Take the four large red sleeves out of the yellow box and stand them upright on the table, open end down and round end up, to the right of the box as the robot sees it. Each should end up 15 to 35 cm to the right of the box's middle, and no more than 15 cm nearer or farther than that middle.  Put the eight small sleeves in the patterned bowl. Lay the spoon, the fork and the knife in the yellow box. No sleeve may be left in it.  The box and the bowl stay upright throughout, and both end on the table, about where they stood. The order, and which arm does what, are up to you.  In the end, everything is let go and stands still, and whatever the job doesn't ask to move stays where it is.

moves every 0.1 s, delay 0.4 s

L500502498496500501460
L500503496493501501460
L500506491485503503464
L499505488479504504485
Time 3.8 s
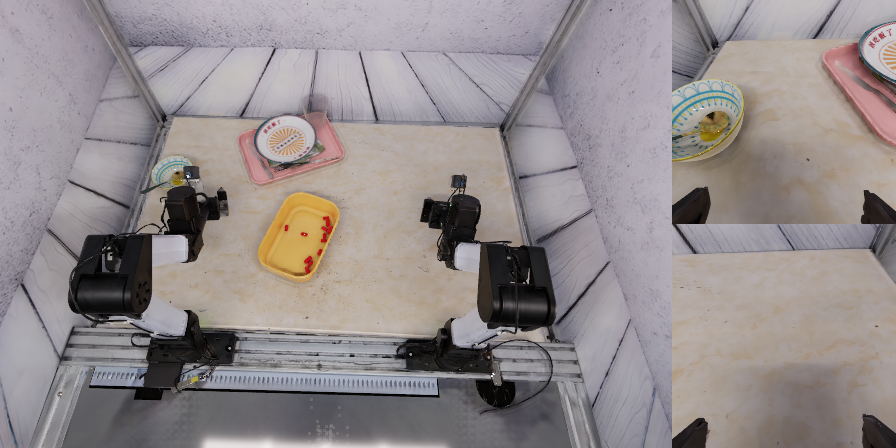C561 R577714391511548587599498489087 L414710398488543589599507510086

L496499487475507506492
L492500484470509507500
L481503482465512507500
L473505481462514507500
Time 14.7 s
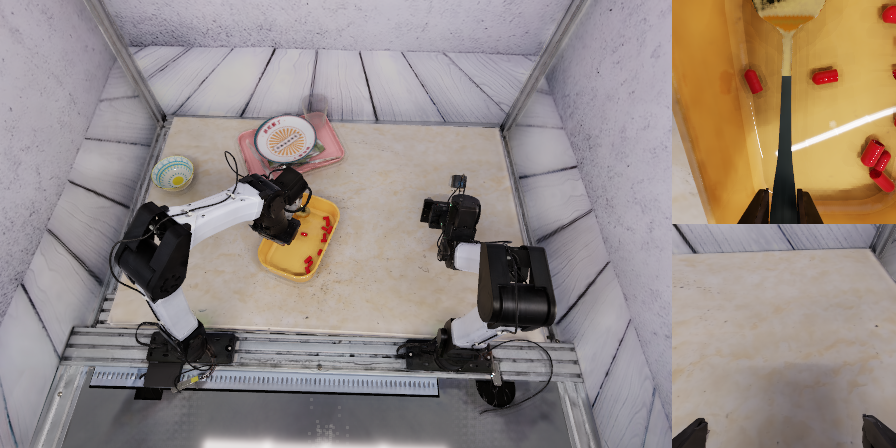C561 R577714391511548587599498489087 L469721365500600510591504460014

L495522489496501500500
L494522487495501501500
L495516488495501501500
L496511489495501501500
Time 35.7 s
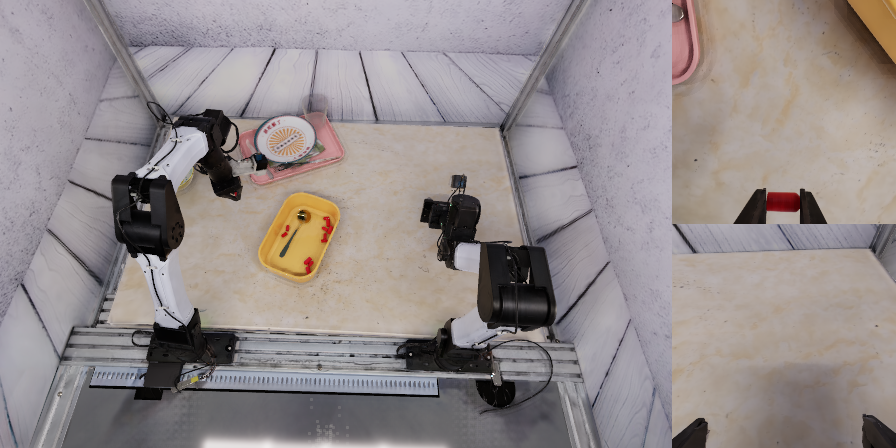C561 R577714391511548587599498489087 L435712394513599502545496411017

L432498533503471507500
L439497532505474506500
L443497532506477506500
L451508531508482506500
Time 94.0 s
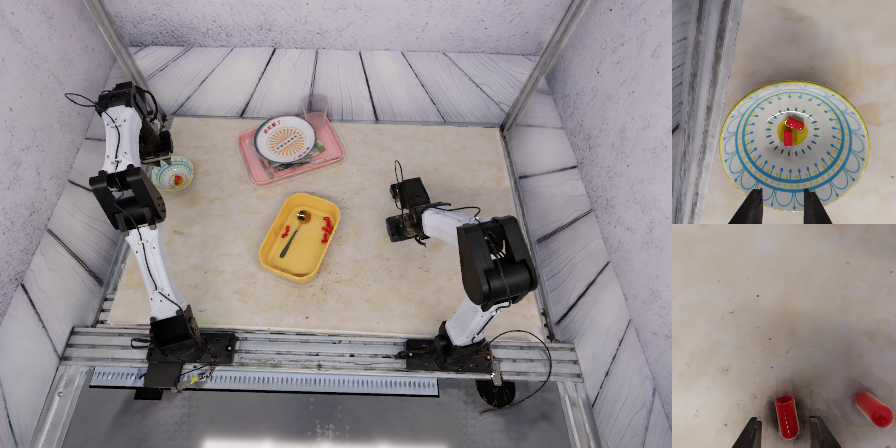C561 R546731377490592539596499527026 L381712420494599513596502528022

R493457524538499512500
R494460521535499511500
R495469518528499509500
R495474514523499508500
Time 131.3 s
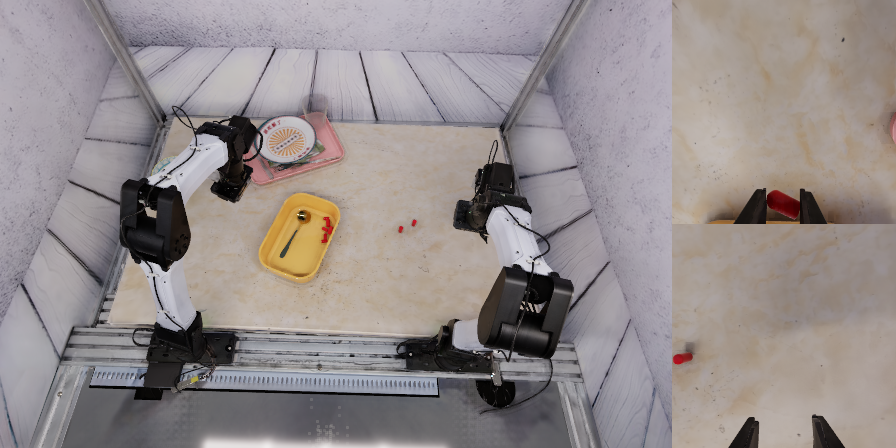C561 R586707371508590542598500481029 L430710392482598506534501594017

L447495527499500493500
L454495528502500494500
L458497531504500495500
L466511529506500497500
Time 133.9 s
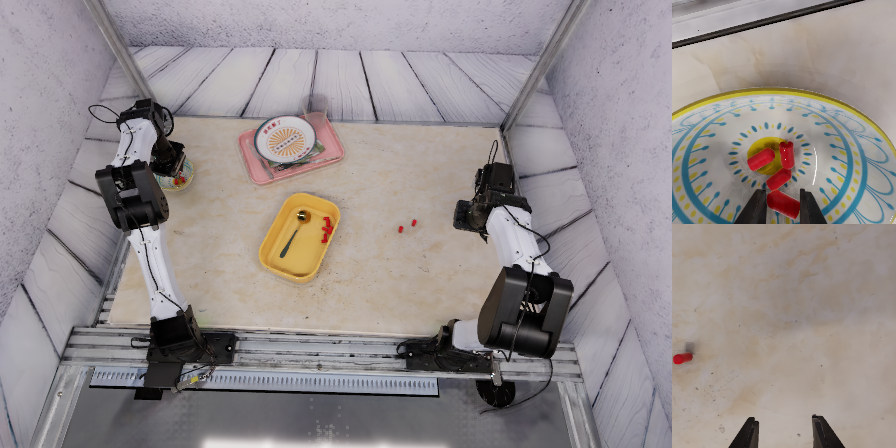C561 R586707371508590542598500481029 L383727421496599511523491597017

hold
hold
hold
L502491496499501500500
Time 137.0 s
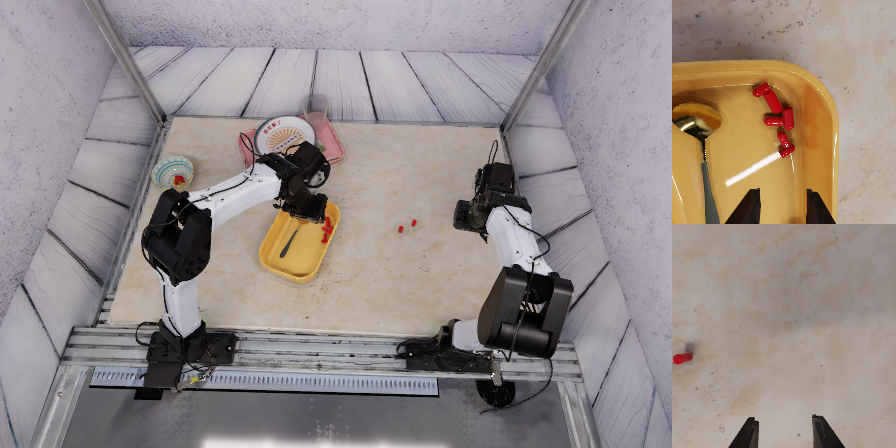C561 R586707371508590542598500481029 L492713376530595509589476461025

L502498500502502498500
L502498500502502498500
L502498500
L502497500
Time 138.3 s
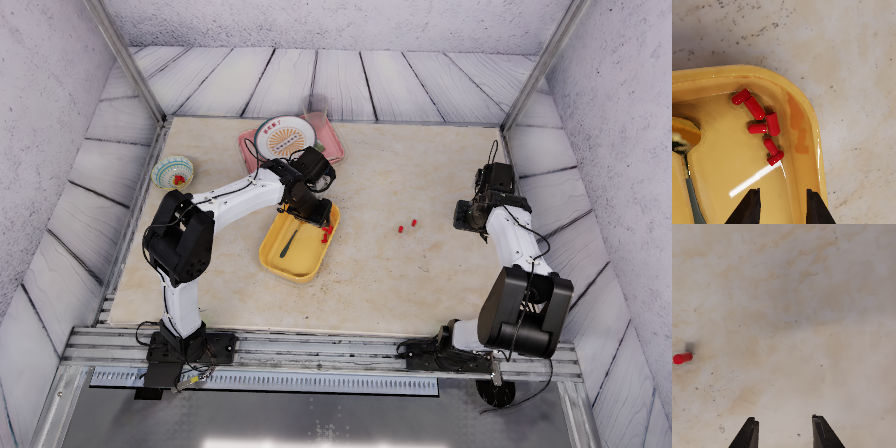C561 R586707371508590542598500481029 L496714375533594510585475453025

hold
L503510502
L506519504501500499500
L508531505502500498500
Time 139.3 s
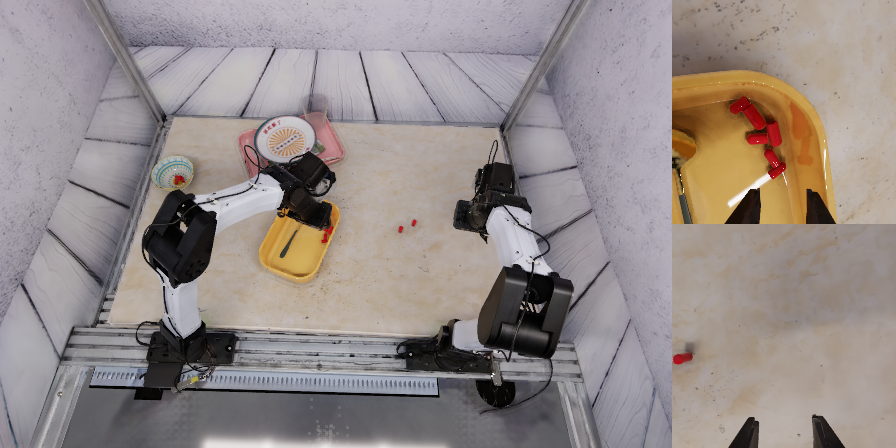C561 R586707371508590542598500481029 L497717375535593512584474452025

L501512501
L500513499
L500513499498500502500
L500512499498500502500
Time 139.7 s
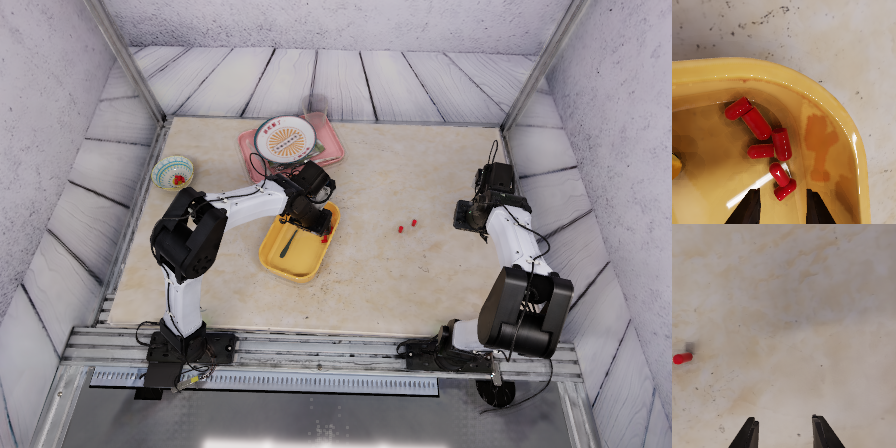C561 R586707371508590542598500481029 L496726375534593511584475452025

L500509498
L500504499
hold
hold
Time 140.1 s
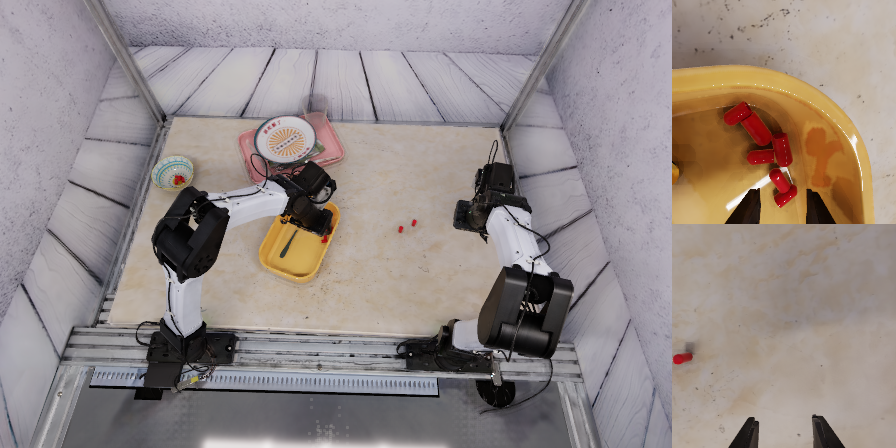C561 R586707371508590542598500481029 L497727375534593511584475452025

hold
hold
L500502500
L502504501
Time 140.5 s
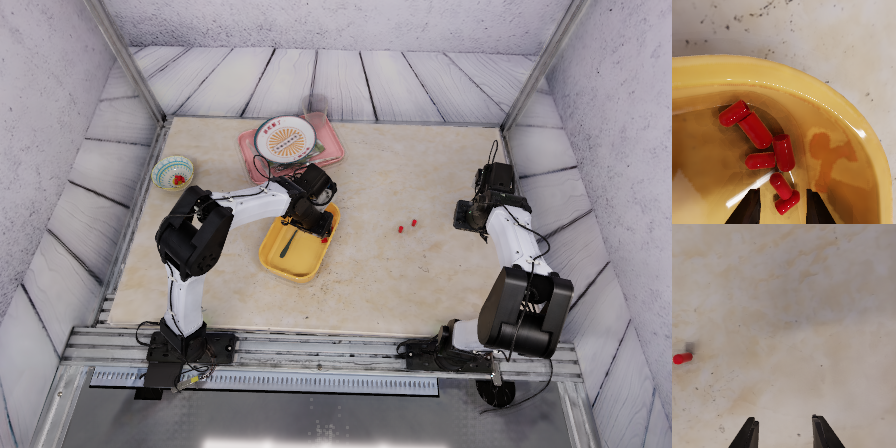C561 R586707371508590542598500481029 L497729375534594510584475452025

L500508501501499501500
L498513502501498502500
L495512503503498507500
L493511503505498511500
L496507502506499511500
L500503501505499510500
L500501503504499506500
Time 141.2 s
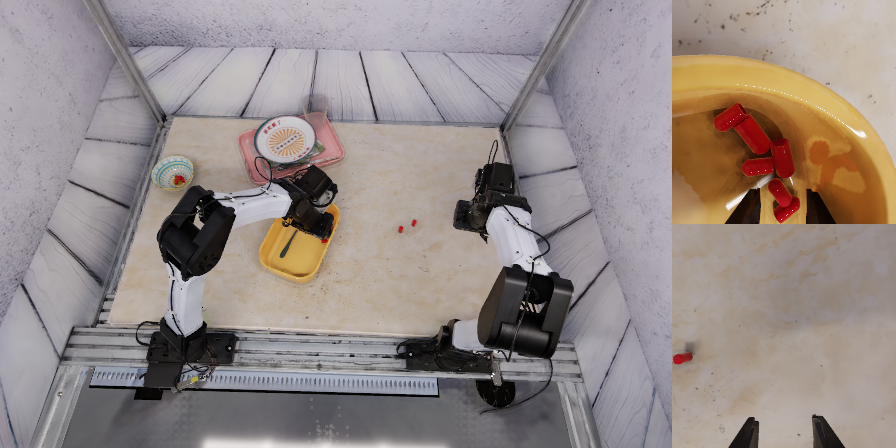C561 R586707371508590542598500481029 L497730375534593510584475452024

L499499505503498504500
L498499505501498502500
L498499504
L498499504
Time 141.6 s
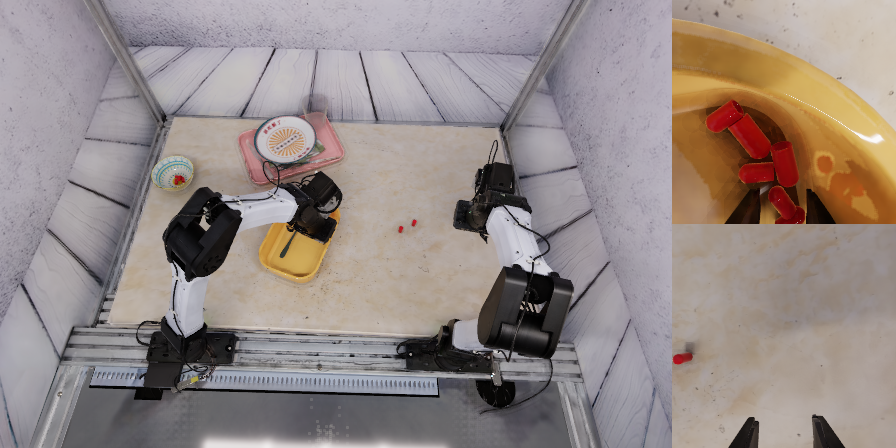C561 R586707371508590542598500481029 L497733374526595515585485450024

L498499504
L499499503
L499499502
hold
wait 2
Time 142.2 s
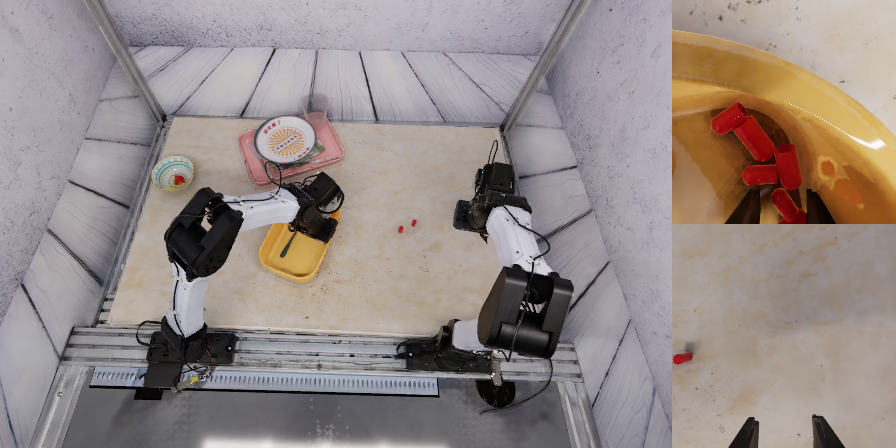C561 R586707371508590542598500481029 L497733375524596516586487451024

hold
L501499500500500500482
L501499500500500500482
L500500500500500500492
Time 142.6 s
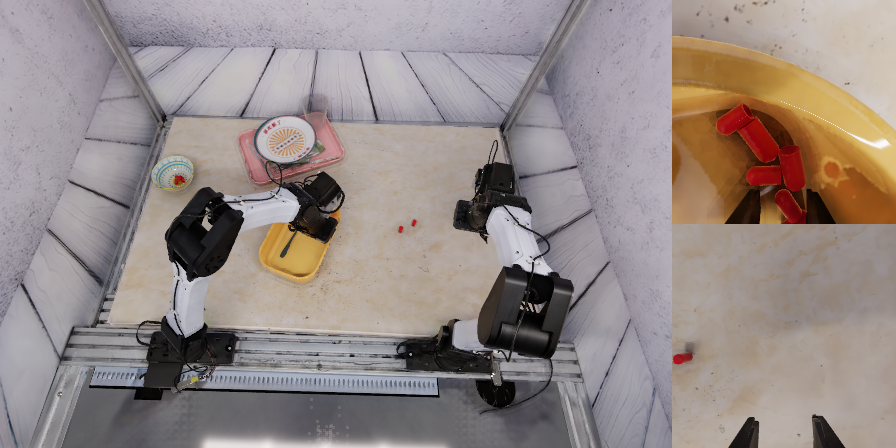C561 R586707371508590542598500481029 L497733375523596517586488451024

hold
hold
hold
hold
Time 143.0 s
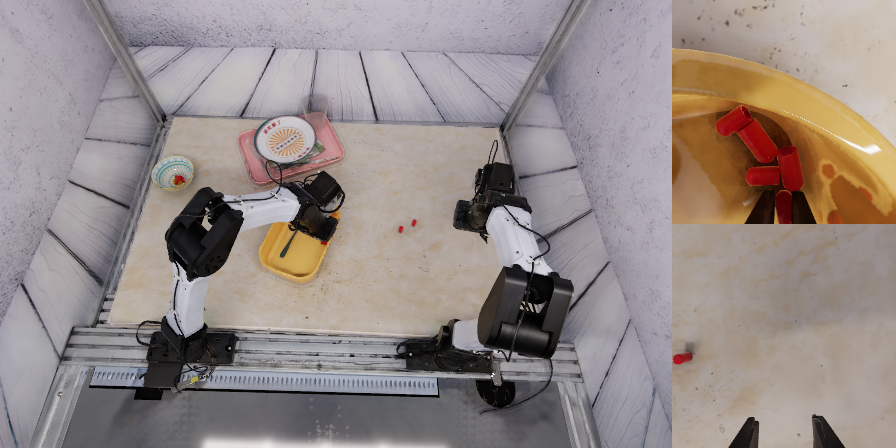C561 R586707371508590542598500481029 L497733375523596517587488451008

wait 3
L497492498499500501500
L494484496498500502500
L490469493497499504500
L488454491496499504500
L483438499498495502500
L478428505500492501500
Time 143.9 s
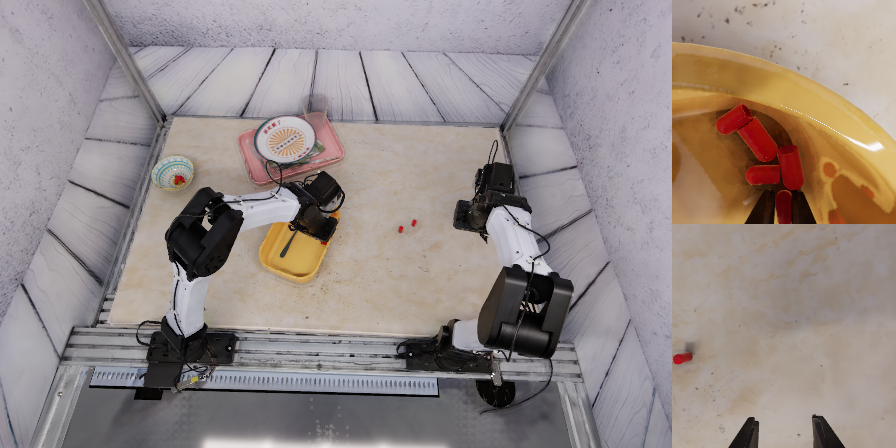C561 R586707371508590542598500481029 L497733375523596516587488451008

L456443519501489500500
L435463528502488501500
L417483529499487503500
L412492527498488504500
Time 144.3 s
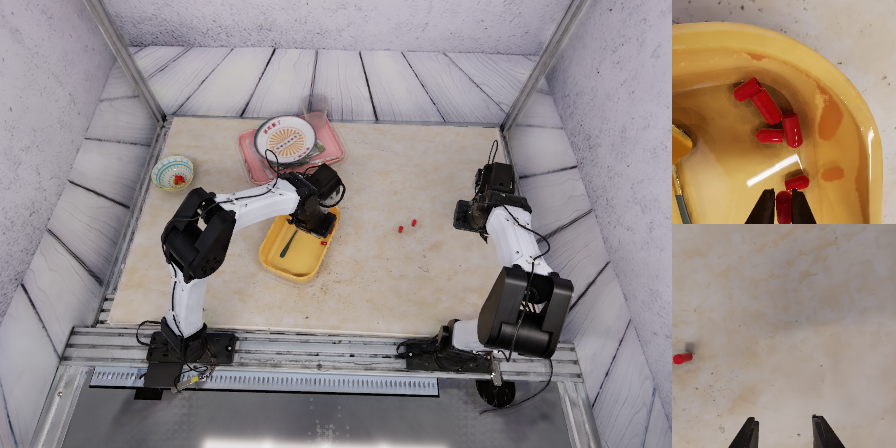C561 R586707371508590542598500481029 L494724373518598512588490453008

L414493522498489504500
L417492521499490504500
L419490521499491504500
L419490523499491504500
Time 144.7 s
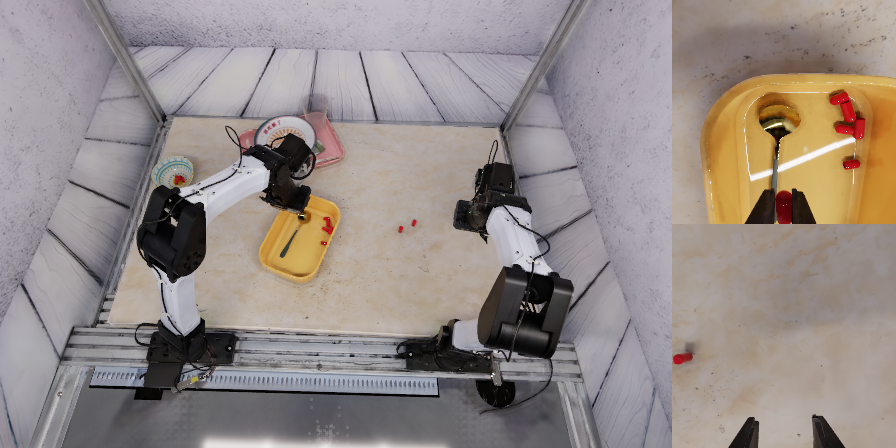C561 R586707371508590542598500481029 L475714385515598516595490469008

L420490526499490504500
L420495527498490504500
L420500523496489504500
L421500521496489503500
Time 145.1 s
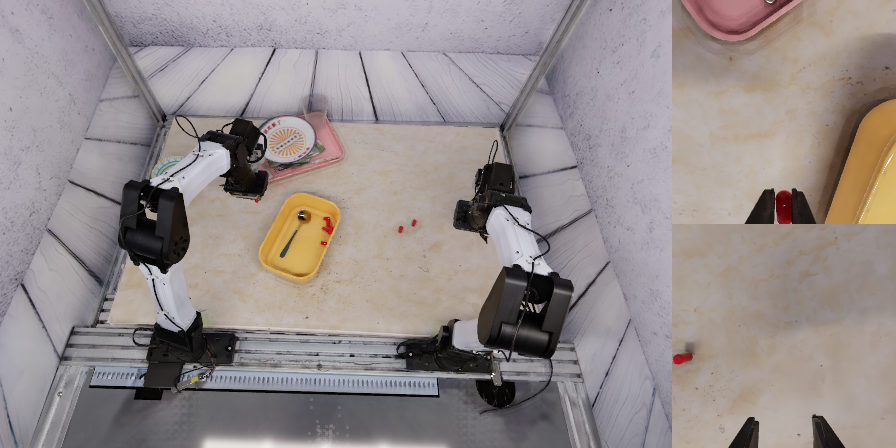C561 R586707371508590542598500481029 L450714394509599514599493484008

L423498520496489503500
L425497519497490503500
L434497518497491503500
L442499515497492502500
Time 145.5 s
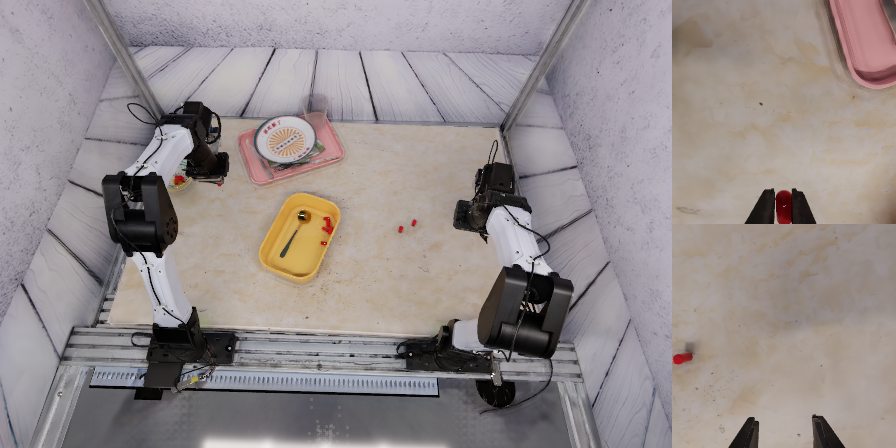C561 R586707371508590542598500481029 L420712407503599516600497503008

L450504518500492503500
L453509521502491503500
L468521516503493503500
L481531511503494502500
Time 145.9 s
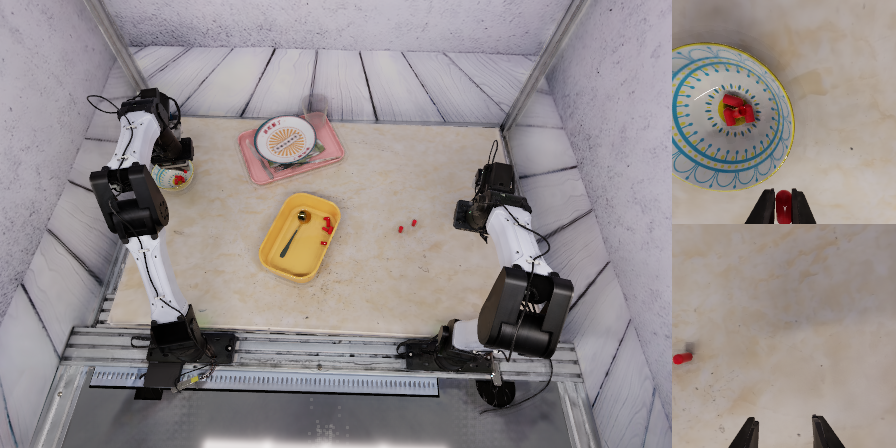C561 R586707371508590542598500481029 L394712417497599516598500518008

L495534498499497500500
L500528495499499499500
L500511500
L499500503
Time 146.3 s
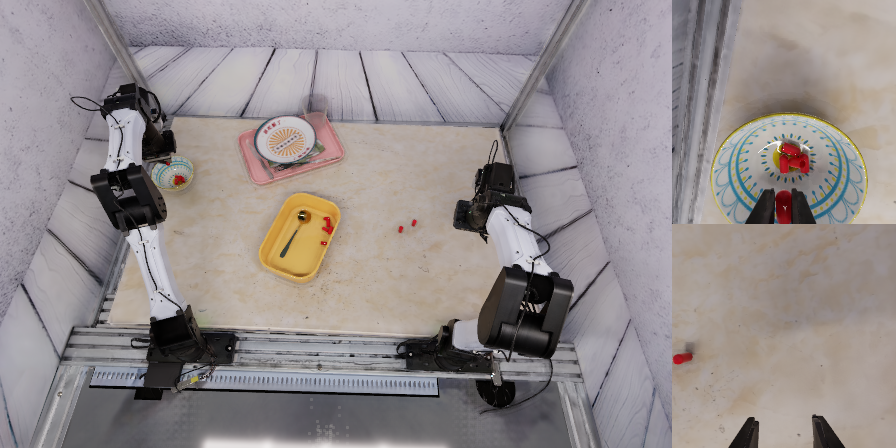C561 R586707371508590542598500481029 L381716425493598518596502527008

L499491506504500501500
L499491505503499501500
L499491503503499501500
L499491503503499501500
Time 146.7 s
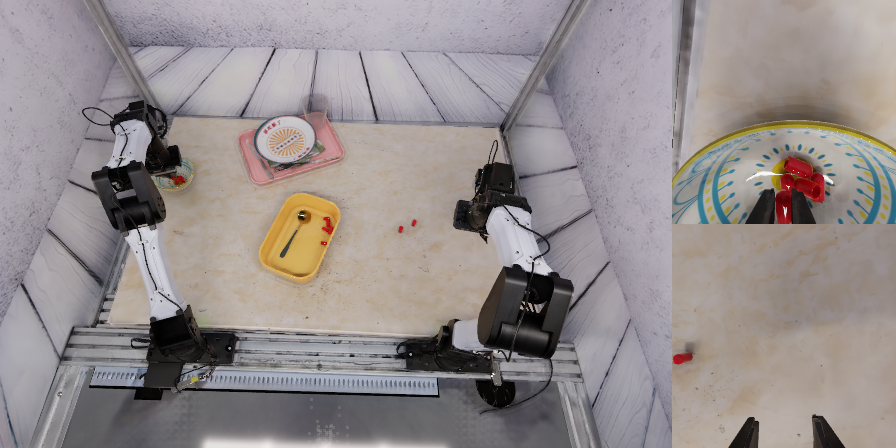C561 R586707371508590542598500481029 L381728422494599513596502528008

L499491503
L499492501
L499492500
L499492500
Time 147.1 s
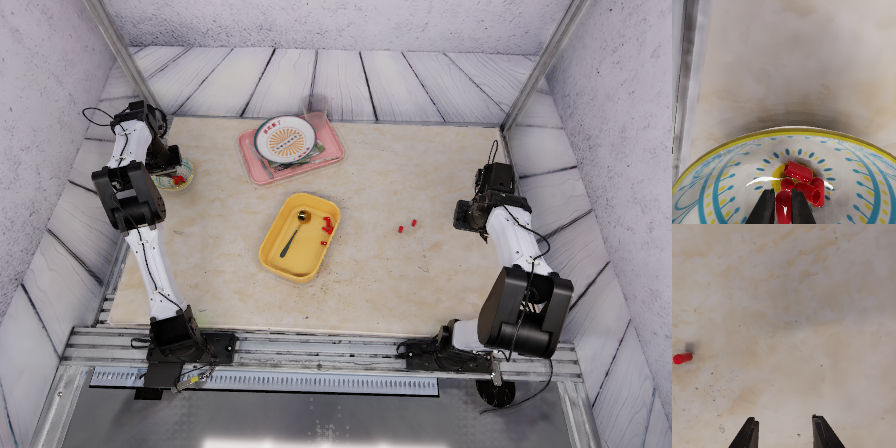C561 R586707371508590542598500481029 L381728422493599514596502529008

L500493500
L500496500
hold
L501502499
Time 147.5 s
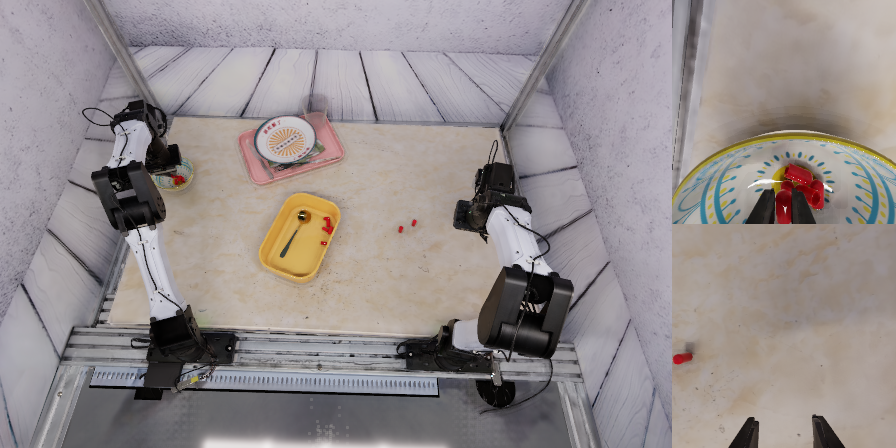C561 R586707371508590542598500481029 L380727423493599515596502529008

L501502499
L500502499
hold
hold
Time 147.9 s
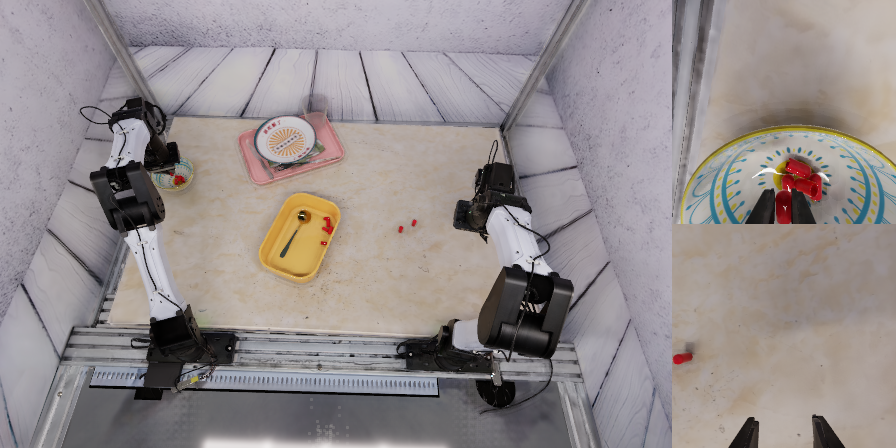C561 R586707371508590542598500481029 L380725423492598516596502529008

L501501500500501500514
L501501500500501500514
L500501500500500500510
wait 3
L501491497498501499500
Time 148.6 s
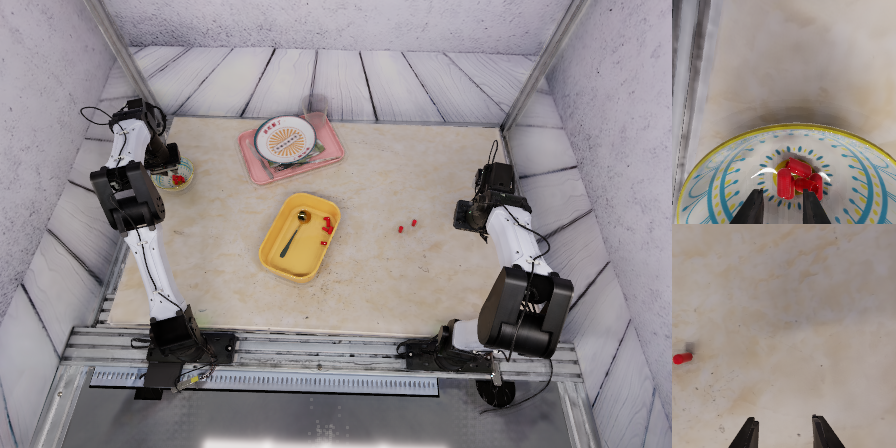C561 R586707371508590542598500481029 L380726423493598516596502529021

L503483493496502499500
L504468494496511499500
L506461494496519499500
L528472490497532499500
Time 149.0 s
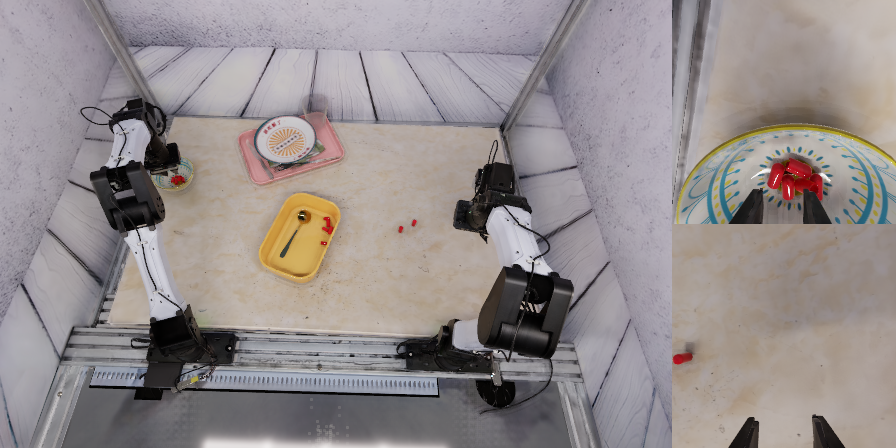C561 R586707371508590542598500481029 L380726423493598516596502529021

L551492483495541499500
L575512466490547497500
L589504468495550496500
L591495469500550495500
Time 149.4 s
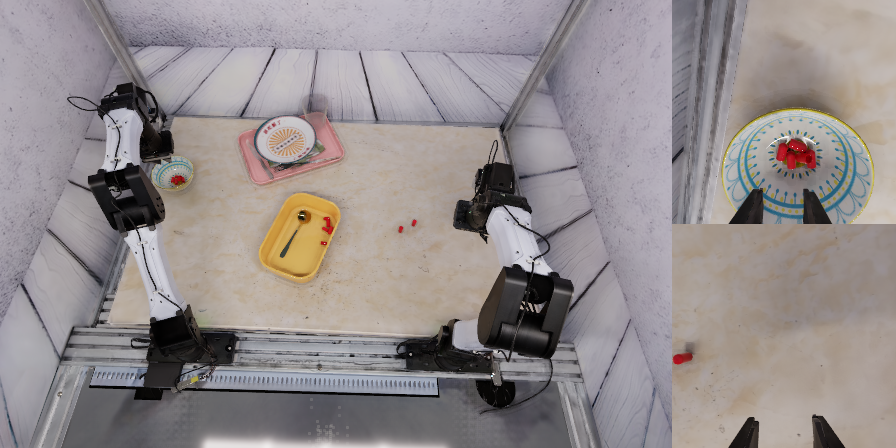C561 R586707371508590542598500481029 L380713424492598519597504524021

L587491470503549494500
L584495470503548493500
L584500469502547492500
L585502467502547491500
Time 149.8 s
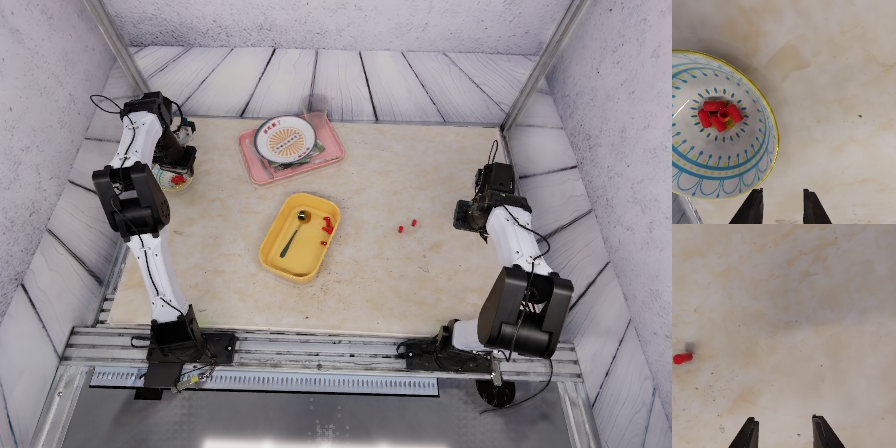C561 R586707371508590542598500481029 L403714411501600509597502477021

L586501466502547490500
L586499465504546489500
L586498465505546489500
L582499465505543489500
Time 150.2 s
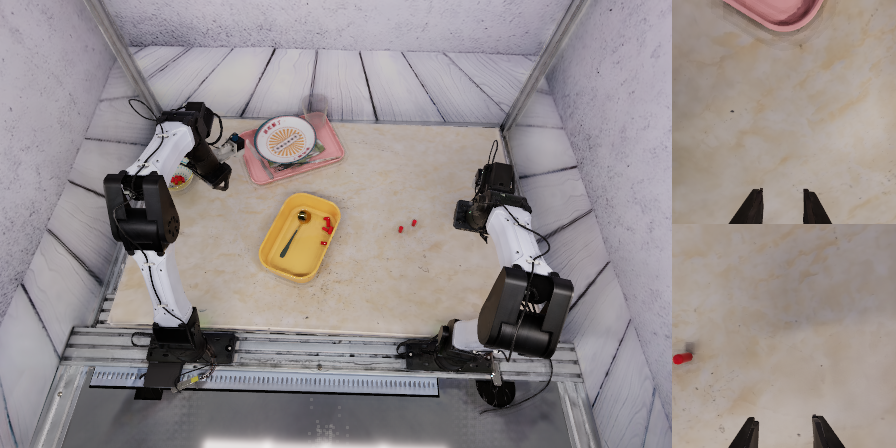C561 R586707371508590542598500481029 L430712398510599508575498434021

L579499467504541489500
L568500471504535489500
L560500474503531490500
L551501477503527491500
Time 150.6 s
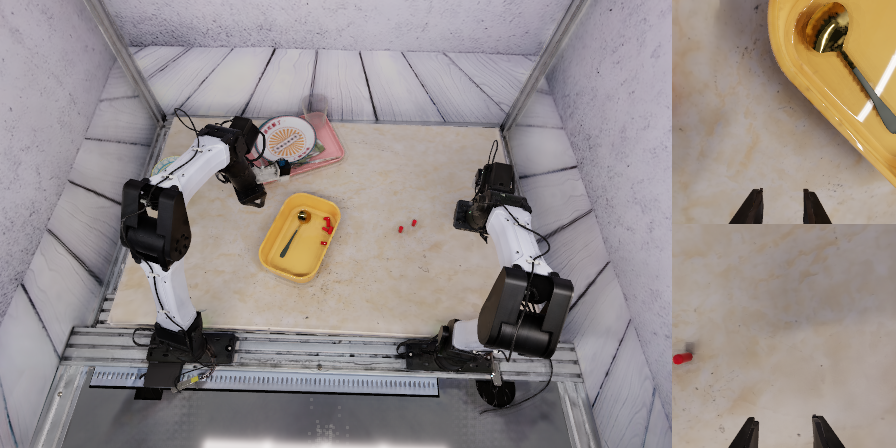C561 R586707371508590542598500481029 L457711385519598503536496407021

L547501480503526491500
L535506484501520492500
L525512486499516494500
L514513491498510496500
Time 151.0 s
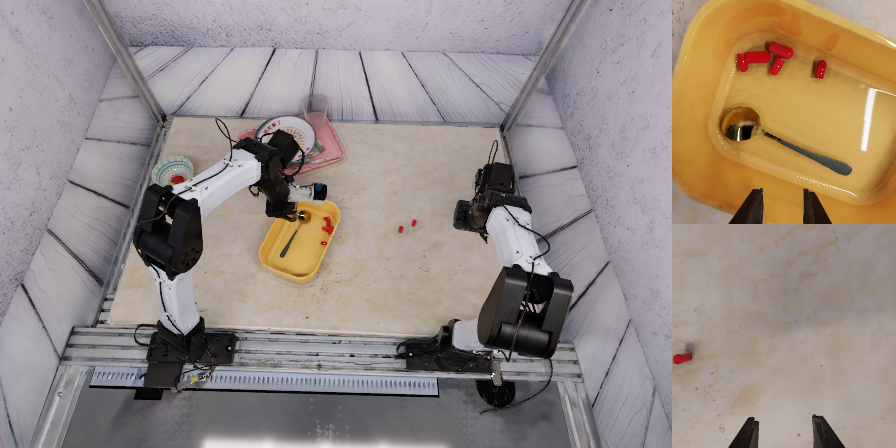C561 R586707371508590542598500481029 L479711374527596499499500400021

L507513493497506498500
L505511495496504498500
L505509495496503498500
L504509494495503499500
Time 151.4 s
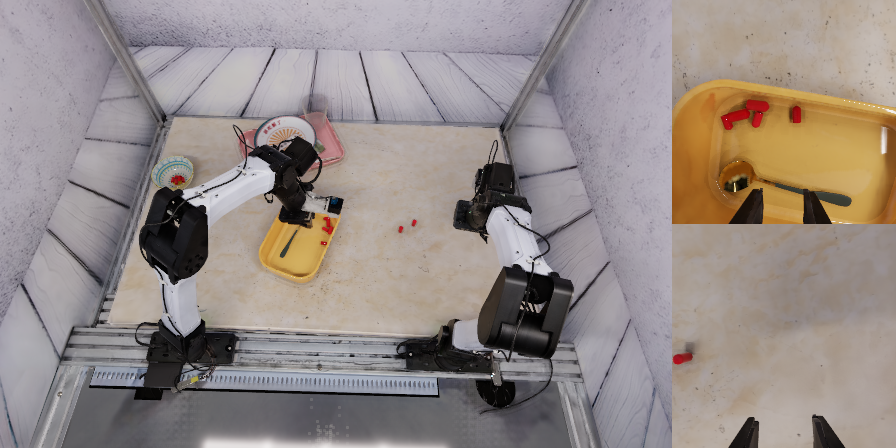C561 R586707371508590542598500481029 L488710370532595498482505402021

L504509494495503499500
L503509495495502499500
L502508496496501500500
L501504497
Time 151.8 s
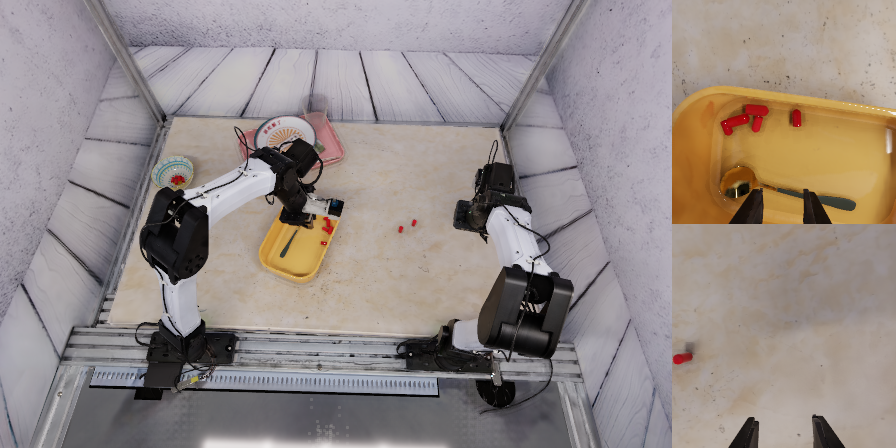C561 R586707371508590542598500481029 L489711369533594498478506403021

L500501498
hold
hold
L504505499501501503500
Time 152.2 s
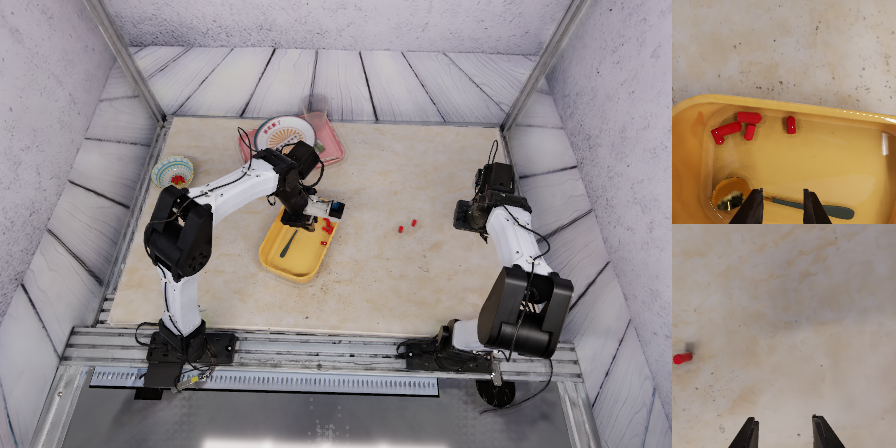C561 R586707371508590542598500481029 L490713368534594495477503403021

L510511499502502505500
L517519500504503507500
L523524503506504508500
L520524508506502505500
L514523512506499502500
